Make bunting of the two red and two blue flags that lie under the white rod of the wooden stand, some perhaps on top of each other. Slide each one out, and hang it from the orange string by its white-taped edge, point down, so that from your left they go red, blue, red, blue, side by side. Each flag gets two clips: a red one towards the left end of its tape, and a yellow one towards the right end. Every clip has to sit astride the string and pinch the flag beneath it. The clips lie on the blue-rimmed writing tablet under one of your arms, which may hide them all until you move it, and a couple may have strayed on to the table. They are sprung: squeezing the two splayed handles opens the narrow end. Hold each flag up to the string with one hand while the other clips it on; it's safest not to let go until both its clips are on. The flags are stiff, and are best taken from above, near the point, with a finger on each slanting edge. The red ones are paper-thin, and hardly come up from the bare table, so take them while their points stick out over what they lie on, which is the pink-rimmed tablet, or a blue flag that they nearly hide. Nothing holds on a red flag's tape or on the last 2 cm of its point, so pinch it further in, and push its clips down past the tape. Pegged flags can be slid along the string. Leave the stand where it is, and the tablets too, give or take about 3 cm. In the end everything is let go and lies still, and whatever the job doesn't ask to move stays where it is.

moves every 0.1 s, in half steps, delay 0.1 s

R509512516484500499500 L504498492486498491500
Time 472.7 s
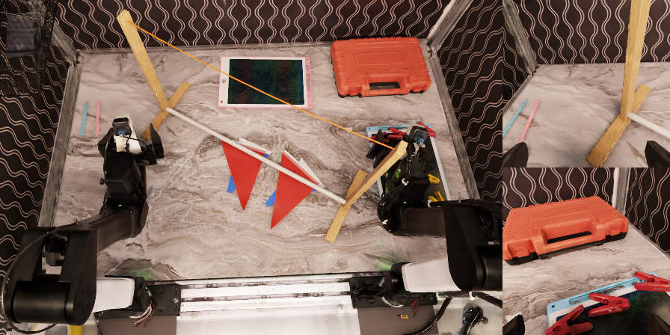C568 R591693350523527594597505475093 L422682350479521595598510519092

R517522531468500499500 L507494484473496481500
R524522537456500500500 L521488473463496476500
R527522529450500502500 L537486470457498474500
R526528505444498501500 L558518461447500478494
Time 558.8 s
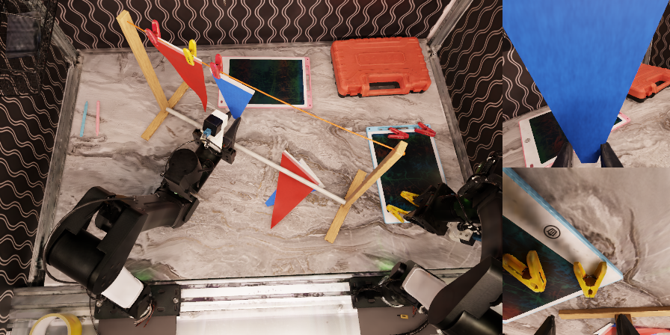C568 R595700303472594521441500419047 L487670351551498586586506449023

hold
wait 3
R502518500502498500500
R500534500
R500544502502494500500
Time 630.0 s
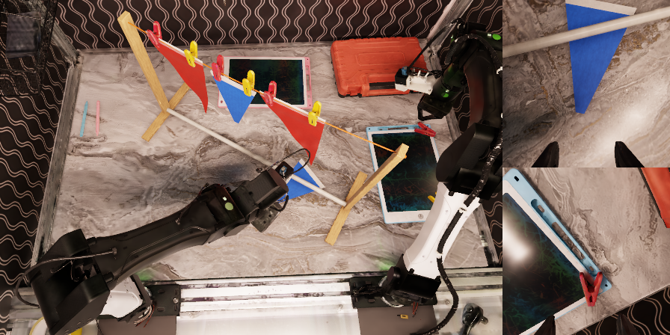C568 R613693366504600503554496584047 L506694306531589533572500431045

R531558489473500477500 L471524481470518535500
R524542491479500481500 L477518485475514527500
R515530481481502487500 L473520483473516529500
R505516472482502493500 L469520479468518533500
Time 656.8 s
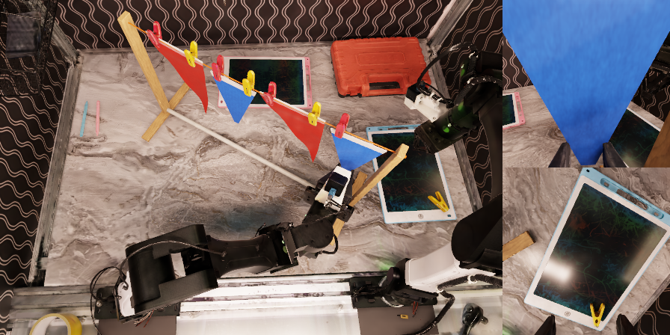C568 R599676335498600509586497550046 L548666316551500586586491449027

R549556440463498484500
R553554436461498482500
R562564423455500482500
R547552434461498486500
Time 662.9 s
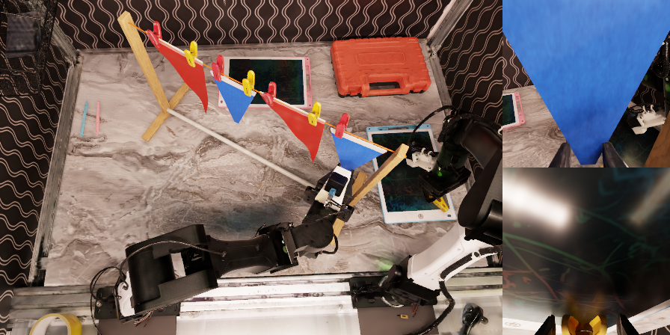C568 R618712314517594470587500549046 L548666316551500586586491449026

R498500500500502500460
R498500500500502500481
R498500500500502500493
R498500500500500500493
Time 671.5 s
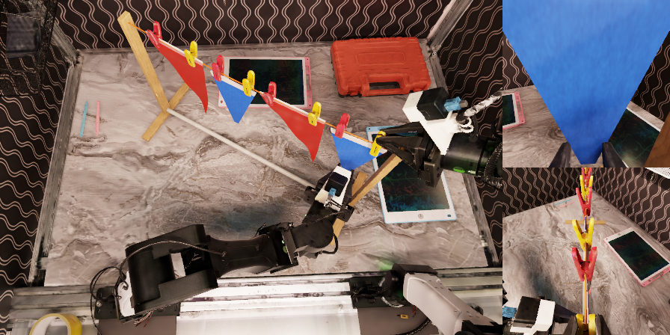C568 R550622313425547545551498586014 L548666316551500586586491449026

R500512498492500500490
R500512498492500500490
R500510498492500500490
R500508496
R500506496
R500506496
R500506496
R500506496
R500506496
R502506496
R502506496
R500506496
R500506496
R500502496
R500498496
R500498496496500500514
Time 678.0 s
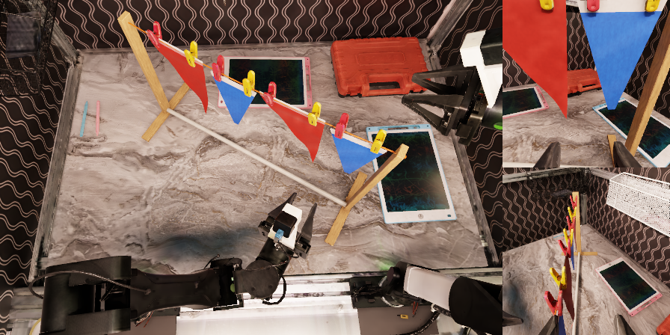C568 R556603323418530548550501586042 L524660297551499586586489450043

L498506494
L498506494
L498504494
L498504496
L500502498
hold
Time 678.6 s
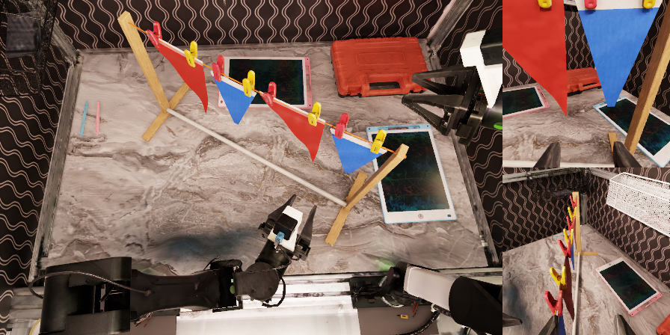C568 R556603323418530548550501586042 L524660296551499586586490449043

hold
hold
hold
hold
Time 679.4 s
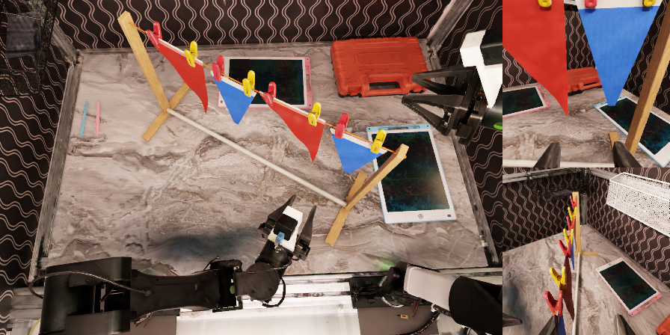C568 R556603323418530548550501586042 L524660296551499586586491450043

hold
hold
hold
hold
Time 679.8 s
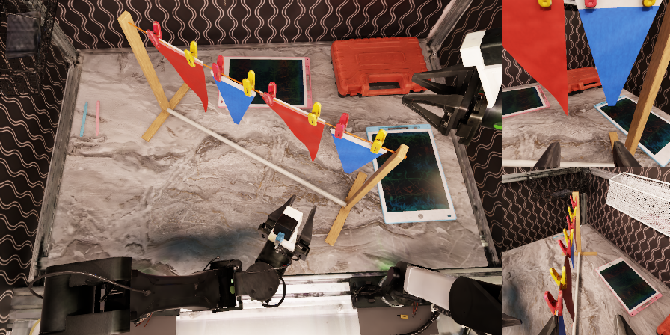C568 R556603323418530548550501586042 L524660296551499586586491450043

done
